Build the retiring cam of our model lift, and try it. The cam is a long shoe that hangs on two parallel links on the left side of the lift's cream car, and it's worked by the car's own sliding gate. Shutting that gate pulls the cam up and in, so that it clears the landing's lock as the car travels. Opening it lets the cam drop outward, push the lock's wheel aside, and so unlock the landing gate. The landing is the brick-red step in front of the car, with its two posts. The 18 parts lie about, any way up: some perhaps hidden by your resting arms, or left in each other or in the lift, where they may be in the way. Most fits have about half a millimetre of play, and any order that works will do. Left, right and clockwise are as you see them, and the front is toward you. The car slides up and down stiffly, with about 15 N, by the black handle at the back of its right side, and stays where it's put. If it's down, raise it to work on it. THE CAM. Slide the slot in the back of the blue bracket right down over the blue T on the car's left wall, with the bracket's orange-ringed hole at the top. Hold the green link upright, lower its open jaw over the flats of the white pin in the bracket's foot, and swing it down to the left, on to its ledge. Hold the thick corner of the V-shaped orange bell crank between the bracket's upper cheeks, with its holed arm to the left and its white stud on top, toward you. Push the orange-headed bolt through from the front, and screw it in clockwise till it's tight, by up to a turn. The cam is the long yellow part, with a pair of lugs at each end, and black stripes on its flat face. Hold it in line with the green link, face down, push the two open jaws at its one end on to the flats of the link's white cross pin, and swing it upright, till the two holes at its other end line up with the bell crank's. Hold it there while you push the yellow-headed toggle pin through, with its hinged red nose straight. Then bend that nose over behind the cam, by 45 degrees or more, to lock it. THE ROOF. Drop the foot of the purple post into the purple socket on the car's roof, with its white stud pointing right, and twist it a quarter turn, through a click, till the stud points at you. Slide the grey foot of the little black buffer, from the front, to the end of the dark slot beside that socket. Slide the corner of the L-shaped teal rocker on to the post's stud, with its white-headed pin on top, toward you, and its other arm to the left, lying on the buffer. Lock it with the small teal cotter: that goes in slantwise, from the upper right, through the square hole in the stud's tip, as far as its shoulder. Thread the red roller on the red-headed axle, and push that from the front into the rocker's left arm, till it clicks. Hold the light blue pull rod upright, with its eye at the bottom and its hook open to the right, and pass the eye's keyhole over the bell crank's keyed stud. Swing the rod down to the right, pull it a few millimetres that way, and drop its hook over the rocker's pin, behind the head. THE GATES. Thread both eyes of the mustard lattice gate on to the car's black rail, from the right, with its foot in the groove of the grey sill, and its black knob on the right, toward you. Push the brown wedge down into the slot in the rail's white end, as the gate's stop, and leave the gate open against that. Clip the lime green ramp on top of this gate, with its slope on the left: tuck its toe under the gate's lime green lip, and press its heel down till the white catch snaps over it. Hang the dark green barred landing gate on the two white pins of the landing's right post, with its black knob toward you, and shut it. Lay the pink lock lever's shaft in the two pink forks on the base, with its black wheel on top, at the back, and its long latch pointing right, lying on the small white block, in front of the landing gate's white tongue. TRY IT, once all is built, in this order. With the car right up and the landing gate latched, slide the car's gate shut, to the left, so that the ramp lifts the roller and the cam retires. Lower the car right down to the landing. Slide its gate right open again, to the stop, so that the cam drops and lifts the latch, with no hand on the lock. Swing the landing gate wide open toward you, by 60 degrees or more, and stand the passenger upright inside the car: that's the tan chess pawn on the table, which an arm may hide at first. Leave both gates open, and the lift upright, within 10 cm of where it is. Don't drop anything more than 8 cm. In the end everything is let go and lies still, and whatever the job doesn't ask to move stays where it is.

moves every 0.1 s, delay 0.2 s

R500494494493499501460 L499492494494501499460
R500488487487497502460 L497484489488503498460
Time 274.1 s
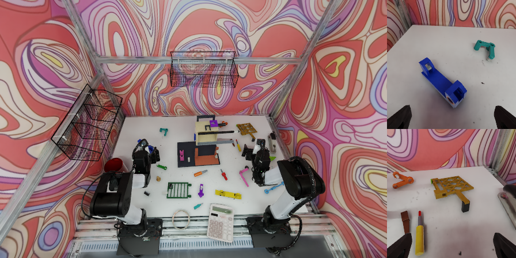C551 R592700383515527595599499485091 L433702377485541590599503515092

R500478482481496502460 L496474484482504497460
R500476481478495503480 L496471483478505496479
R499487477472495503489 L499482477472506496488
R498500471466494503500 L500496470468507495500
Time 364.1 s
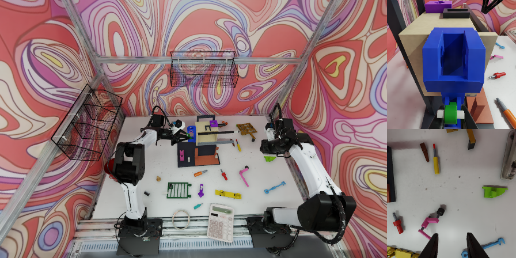C551 R593675360495591541600504501031 L496680384596528507507500400017

L491502499
L493502499
L493504500
L494506500
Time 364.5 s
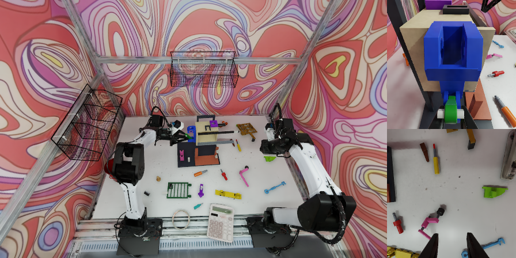C551 R593675360495591541600504501031 L494681384596528507508499400017

L495507500
L496506500
L497506500
L498506500
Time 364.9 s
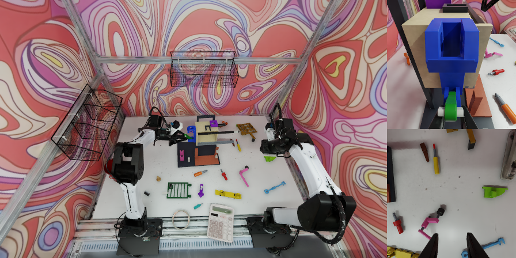C551 R593675360495591541600504501031 L493681384596528507507500400017

L498506500
L498506500
L498506500
L499506501
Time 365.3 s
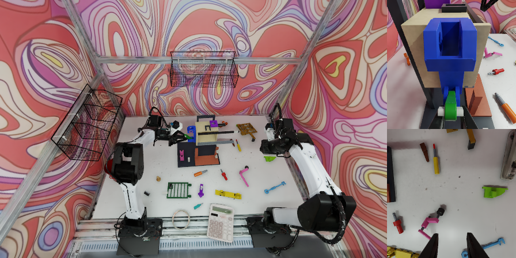C551 R593675360495591541600504501031 L493681384596528507507501400017

L500506501
L500505501
L500502501
hold
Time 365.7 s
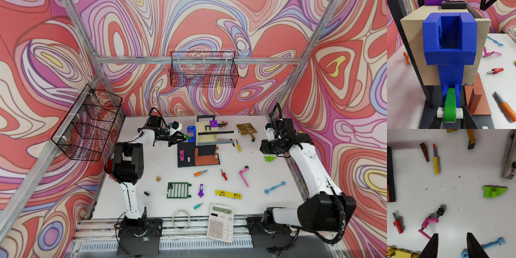C551 R593675360495591541600504501031 L492683384596528506507499400017

hold
hold
L500499501500500500515
L500499501500500500515
L500500500500500500509
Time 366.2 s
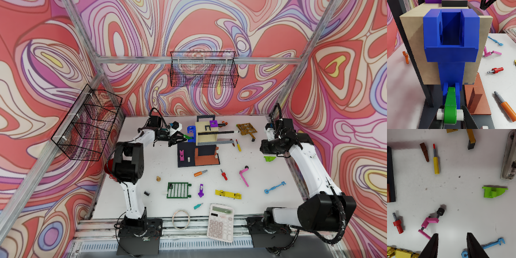C551 R593675360495591541600504501031 L492683384596528506507500400022

hold
hold
hold
hold
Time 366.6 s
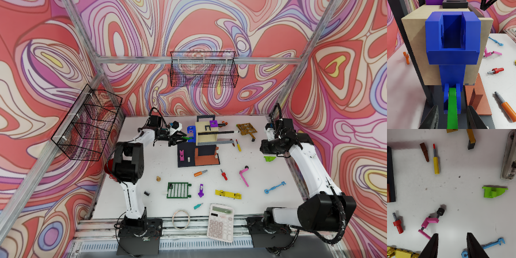C551 R593675360495591541600504501031 L492682384596528506507500400031

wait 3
L494501499
L488502499
L482502498
L479500499
L480498498
L482497496
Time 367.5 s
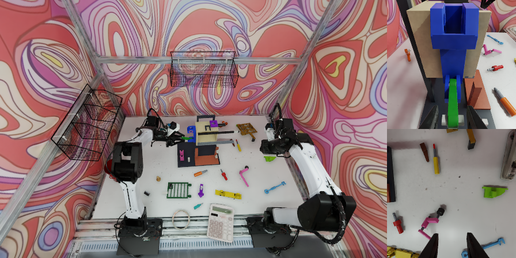C551 R593675360495591541600504501031 L487684384596528507508500400031

L485498494
L490498494
L493499495
L494498495
